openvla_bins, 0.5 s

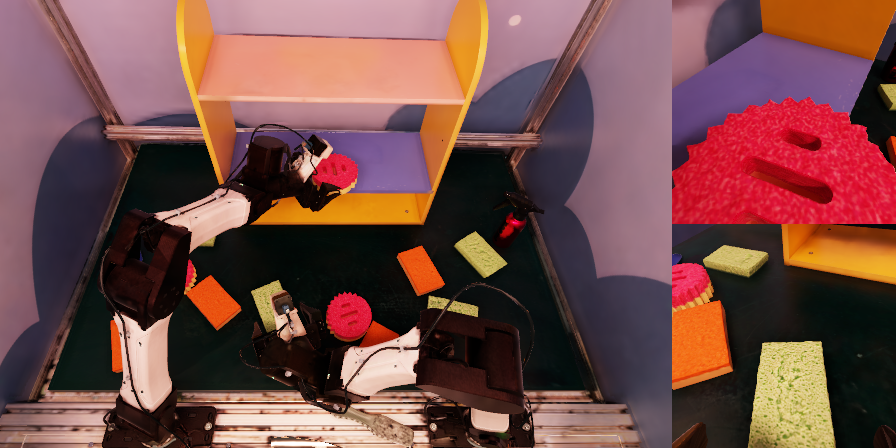R -116 197 812, -43 -40 81, 89 -32 31, 97. L -17 -105 894, 78 -18 60, 53 71 -47, 85. Camera 857, 3 -57 -82

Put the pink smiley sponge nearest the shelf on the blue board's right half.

124 139 129 128 128 121 254 128 128 127 128 128 128 184
